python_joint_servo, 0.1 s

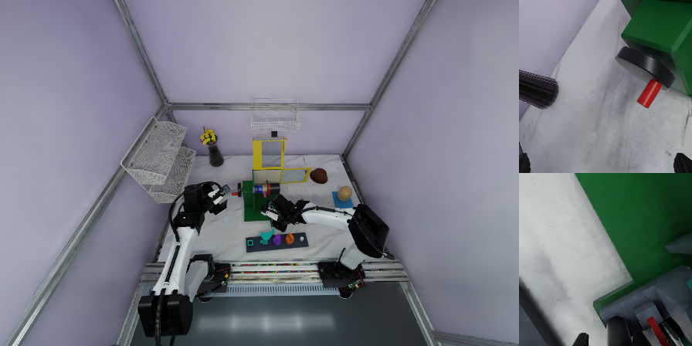R joints 51 95 57 -30 -4 -12, 215 -15 49, 16 32 -93, 90 -44 0, 25. L joints 2 50 41 -25 20 54, 297 258 213, 78 -31 -53, -61 -58 -55, 93. Camera -126 80 892, 62 -2 -78, -2 -100 1
right.servo_j([0.890, 1.666, 0.988, -0.521, -0.066, -0.208])
right.gripper.move(0.025)
left.servo_j([0.039, 0.876, 0.717, -0.442, 0.341, 0.947])
left.gripper.move(0.093)

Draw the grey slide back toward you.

right.servo_j([0.872, 1.584, 1.060, -0.689, -0.081, -0.255])
right.gripper.move(0.027)
left.gripper.move(0.094)
